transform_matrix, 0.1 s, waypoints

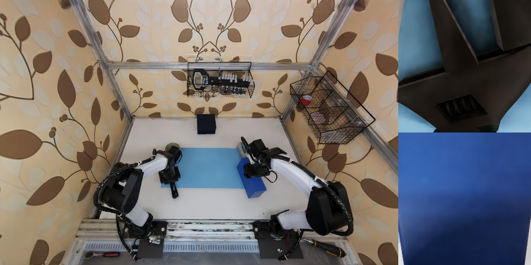R 243 -225 86, 17 4 -98, 16 -99 -2, 67. L 229 202 22, 0 0 -100, 34 -94 0, 27. Camera -145 50 881, 64 0 -76, 0 -100 0
right matrix: 0.972 0.163 0.169 0.243 0.158 -0.986 0.045 -0.225 0.174 -0.017 -0.985 0.086; gripper: 0.067
left matrix: 0.940 0.340 0.004 0.229 0.340 -0.940 0.000 0.202 0.003 0.002 -1.000 0.022; gripper: 0.027

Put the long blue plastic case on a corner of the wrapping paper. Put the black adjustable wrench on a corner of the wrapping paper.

right matrix: 0.975 0.161 0.154 0.240 0.160 -0.987 0.020 -0.229 0.156 0.006 -0.988 0.078; gripper: 0.026
left matrix: 0.941 0.339 -0.009 0.227 0.339 -0.941 0.002 0.203 -0.008 -0.005 -1.000 0.016; gripper: 0.000
